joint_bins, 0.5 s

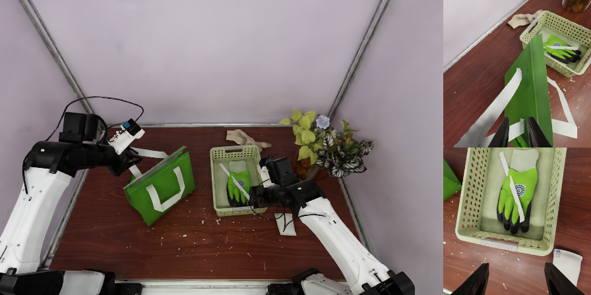R joints 23 67 59 -51 -5 13, 265 -184 175, 43 25 -87, 22 -96 -16, 60. L joints -7 78 95 -68 22 33, 318 204 321, 52 -44 -73, -71 -70 -9, 21. Camera -107 -59 885, 63 1 -77, 1 -100 -1

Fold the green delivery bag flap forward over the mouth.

128 128 128 128 128 128 167 128 128 129 127 127 127 59
